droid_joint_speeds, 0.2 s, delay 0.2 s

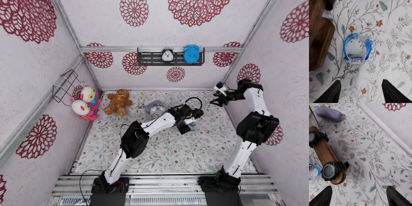R joints -22 127 124 -73 -46 -71, 481 -367 196, 43 61 -67, 82 -57 1, 80. L joints -52 132 112 -43 10 17, 320 -154 78, 16 -46 -87, -95 -32 -1, 62. Camera -58 59 799, 64 -1 -77, -1 -100 0

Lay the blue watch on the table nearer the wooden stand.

[0.00, 0.01, 0.02, -0.01, 0.00, 0.00, 0.11, 0.01, -0.40, -0.12, -0.06, 0.02, 0.04, 0.31]
